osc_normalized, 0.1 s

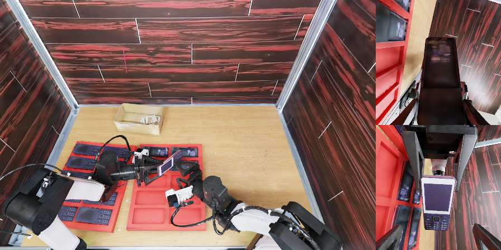R 258 -41 152, 69 70 -18, 25 0 97, 88. L 277 35 148, 17 -98 -9, 27 -4 96, 53. Camera -109 -79 879, 63 1 -77, 0 -100 -1

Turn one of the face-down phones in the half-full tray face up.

[0.049, 0.048, -0.006, 0.000, 0.000, 0.000, -0.99, -0.001, 0.001, 0.004, -0.003, -0.004, -0.003, 0.72]
